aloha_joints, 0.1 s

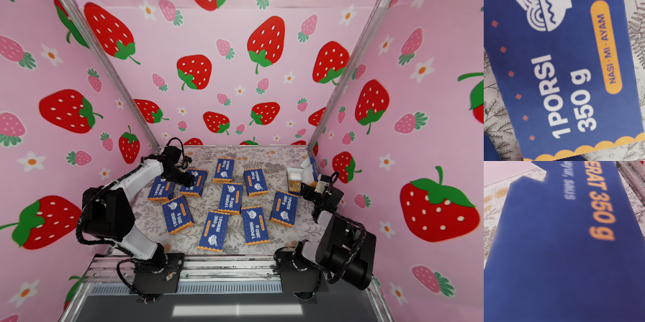R joints -32 76 19 27 -27 2, 320 -417 104, 90 -2 -44, -16 -95 -27, 74. L joints -8 98 75 -54 3 11, 350 251 117, 21 -8 -98, -32 -95 1, 89. Camera -73 -51 800, 64 -1 -77, -1 -100 0
[-0.133, 1.707, 1.304, -0.949, 0.050, 0.194, 0.93, -0.555, 1.325, 0.328, 0.472, -0.476, 0.041, 0.77]

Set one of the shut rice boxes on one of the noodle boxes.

[-0.187, 1.678, 1.230, -0.876, 0.142, 0.405, 0.94, -0.629, 1.146, 0.325, 0.200, -0.542, -0.011, 0.78]
